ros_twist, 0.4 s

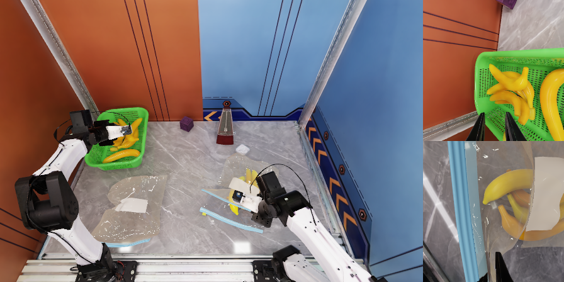R 178 -222 116, 30 20 -93, 89 -40 20, 7. L 505 346 212, 79 -21 -58, -61 -12 -79, 23. Camera -132 -63 880, 65 0 -76, 0 -100 0

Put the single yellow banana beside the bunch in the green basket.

right_twist: {linear: {x: 0.000, y: 0.000, z: 0.000}, angular: {x: 0.00, y: 0.00, z: 0.00}}
right_gripper: {position: 0.000}
left_twist: {linear: {x: 0.000, y: 0.000, z: 0.005}, angular: {x: 0.00, y: -0.02, z: -0.01}}
left_gripper: {position: 0.024}
